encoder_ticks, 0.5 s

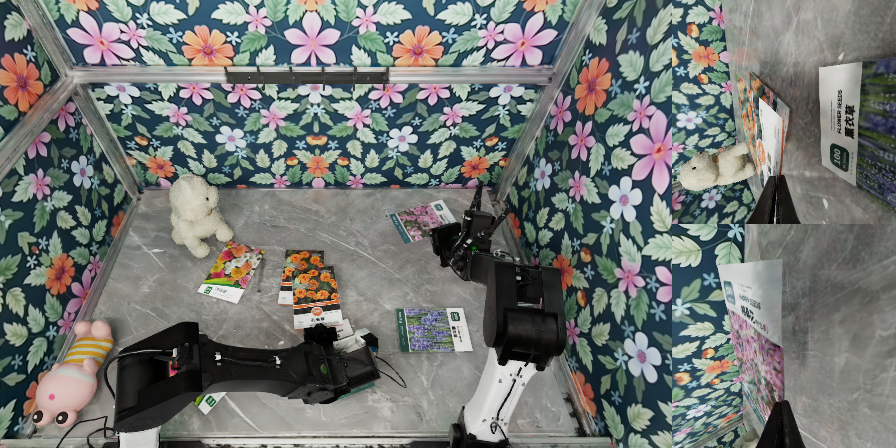R joints -8 110 61 10 -22 73, 500 -314 79, 77 26 -59, -55 -21 -81, 2. L joints -74 111 68 -30 -56 18, 242 -22 81, 84 9 -53, -53 -7 -85, 3. Camera -118 -56 885, 63 0 -77, 0 -100 0
1959,3300,2745,2165,1801,2876,2,1205,3316,2820,1702,1409,2249,3

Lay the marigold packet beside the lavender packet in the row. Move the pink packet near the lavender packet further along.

1876,3441,2944,2002,1667,2723,0,1267,3410,2891,1877,1456,2452,0
